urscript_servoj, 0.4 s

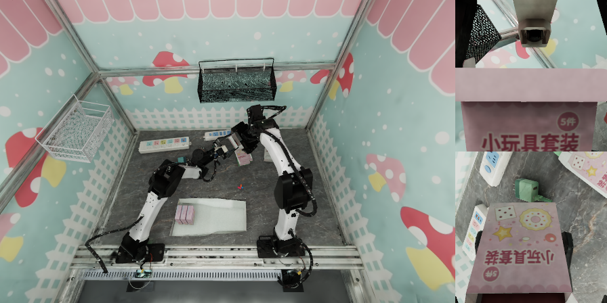R joints 13 105 103 -57 -20 66, 431 -145 228, 41 44 -80, -61 -52 -60, 92. L joints -35 147 91 82 31 28, 468 -120 181, 35 -86 36, -60 -51 -62, 65. Camera -152 -93 922, 60 0 -80, -3 -100 -2
servoj([0.2274, 1.8257, 1.8046, -0.9924, -0.3554, 1.1556]) # right
rq_move(3) # right
servoj([-0.6073, 2.5718, 1.5885, 1.4259, 0.5338, 0.4844]) # left
rq_move(77) # left

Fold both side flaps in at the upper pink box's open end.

servoj([0.2273, 1.8264, 1.8124, -0.9984, -0.3612, 1.1595]) # right
rq_move(68) # right
rq_move(88) # left
